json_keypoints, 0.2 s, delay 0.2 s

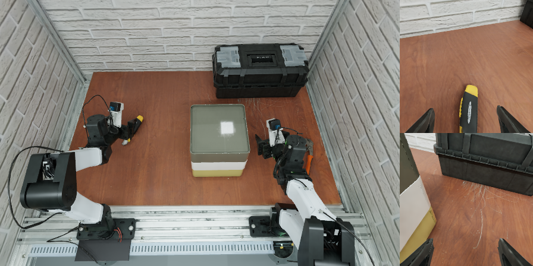R 310 -289 125, 90 19 -40, 25 -96 11, 71. L 408 271 102, 87 -24 -44, -27 -96 -2, 71. Camera -141 -39 908, 51 1 -86, -1 -100 -2
{"right": {"points": [202.5, -312.0, 172.6, 298.7, -245.6, 119.9, 321.6, -332.6, 129.8]}, "left": {"points": [304.2, 299.4, 154.3, 395.8, 227.1, 100.7, 420.8, 314.9, 102.7]}}

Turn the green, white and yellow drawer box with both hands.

{"right": {"points": [121.6, -318.8, 195.3, 191.4, -232.7, 136.1, 231.8, -295.6, 139.4]}, "left": {"points": [361.8, 242.2, 197.5, 410.5, 136.8, 148.9, 464.6, 189.5, 147.7]}}
